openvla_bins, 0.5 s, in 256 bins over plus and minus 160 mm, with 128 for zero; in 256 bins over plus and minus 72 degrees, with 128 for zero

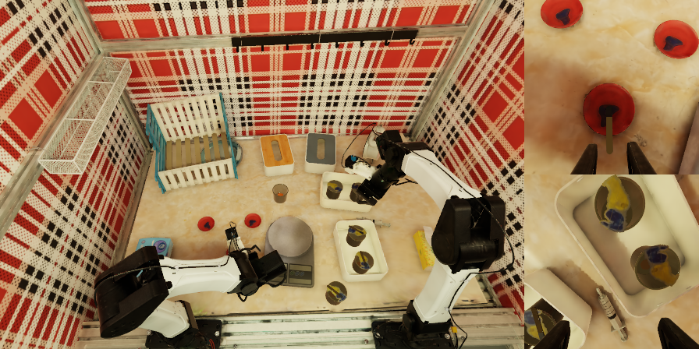R 336 59 906, -15 47 87, 66 -61 44, 71. L -72 258 859, -20 -3 98, 94 -29 18, 23. Camera 885, -3 -62 -79

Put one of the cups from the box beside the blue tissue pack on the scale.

143 103 184 127 112 105 214 124 144 144 127 125 130 69
